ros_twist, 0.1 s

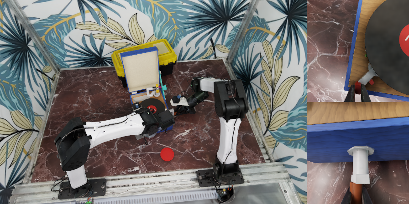R 338 -161 25, -19 70 -69, 98 17 -10, 15. L 229 27 110, 47 18 -86, 35 -94 0, 11. Camera -139 -7 882, 55 -3 -84, -8 -100 -1

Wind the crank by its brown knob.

right_twist: {linear: {x: -0.003, y: 0.004, z: -0.002}, angular: {x: 0.00, y: 0.00, z: 0.00}}
right_gripper: {position: 0.000}
left_twist: {linear: {x: 0.000, y: 0.000, z: 0.000}, angular: {x: 0.00, y: 0.00, z: 0.00}}
left_gripper: {position: 0.000}
